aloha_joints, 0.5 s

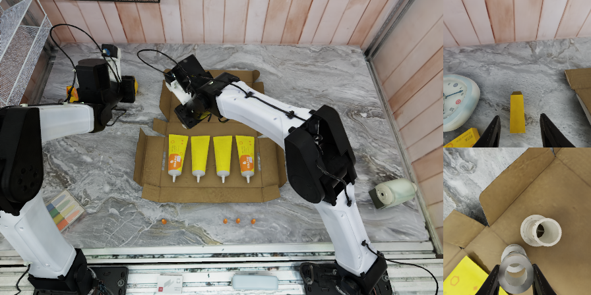R joints 42 135 113 -38 0 -1, 431 77 56, 36 33 -87, 67 -74 0, 34. L joints -4 113 62 22 0 0, 532 264 84, 86 -7 -50, -8 -100 0, 43. Camera -5 8 702, 45 -3 -89, -2 -100 3
[-0.074, 1.980, 1.079, 0.378, 0.008, 0.000, 0.47, 0.727, 2.356, 1.965, -0.658, -0.005, -0.021, 0.37]

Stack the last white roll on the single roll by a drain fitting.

[-0.077, 1.981, 1.084, 0.374, -0.001, -0.007, 0.48, 0.739, 2.372, 1.942, -0.617, 0.019, 0.006, 0.31]
